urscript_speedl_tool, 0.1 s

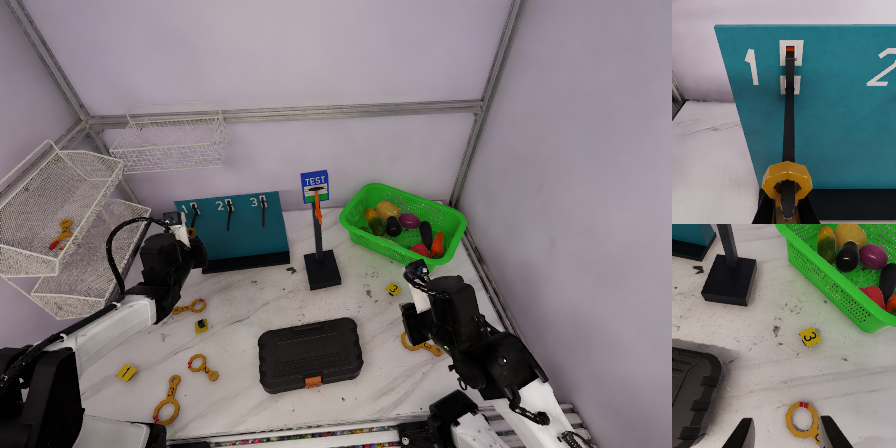R 153 597 340, -22 64 74, 94 -8 34, 37. L -382 619 544, -13 34 93, 99 1 14, 10. Camera 822, -1 72 70, 100 1 0

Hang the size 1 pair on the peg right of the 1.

speedl(in_tool([0.000, 0.000, 0.000, 0.00, 0.00, 0.00]), a=5) # right
rq_move(152) # right
speedl(in_tool([0.010, 0.001, 0.021, -0.01, 0.13, 0.00]), a=5) # left
rq_move(255) # left
